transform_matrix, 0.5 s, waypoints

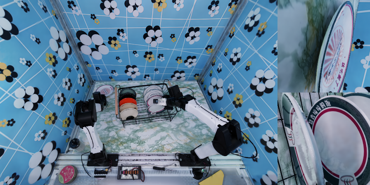R 348 -113 168, 48 36 -80, 87 -5 49, 4. L 508 391 40, 84 8 -53, 53 6 85, 14. Camera -134 56 882, 64 1 -77, 0 -100 -1
right matrix: -0.133 0.869 0.476 0.348 0.932 -0.054 0.358 -0.113 0.337 0.492 -0.803 0.168; gripper: 0.004
left matrix: -0.101 0.530 0.842 0.508 0.995 0.062 0.080 0.391 -0.010 0.846 -0.534 0.040; gripper: 0.014

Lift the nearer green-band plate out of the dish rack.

right matrix: -0.119 0.885 0.451 0.349 0.861 -0.134 0.491 -0.122 0.494 0.447 -0.746 0.214; gripper: 0.000
left matrix: -0.102 0.686 0.720 0.501 0.995 0.083 0.062 0.391 -0.017 0.723 -0.691 0.039; gripper: 0.013
